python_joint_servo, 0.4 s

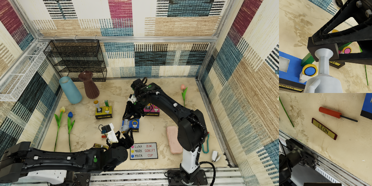R joints 35 105 95 -65 -39 36, 266 5 195, -21 62 -76, -1 -77 -63, 32. L joints -83 74 39 0 -60 -70, 186 15 196, 91 -29 -31, -6 -81 59, 79. Camera -116 -60 887, 62 -1 -78, -3 -100 -1
right.servo_j([0.617, 1.832, 1.660, -1.140, -0.674, 0.625])
right.gripper.move(0.032)
left.servo_j([-1.444, 1.288, 0.673, -0.007, -1.052, -1.218])
left.gripper.move(0.079)

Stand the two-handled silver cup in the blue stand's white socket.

right.gripper.move(0.000)
left.servo_j([-1.434, 1.300, 0.661, 0.041, -1.023, -1.200])
left.gripper.move(0.038)
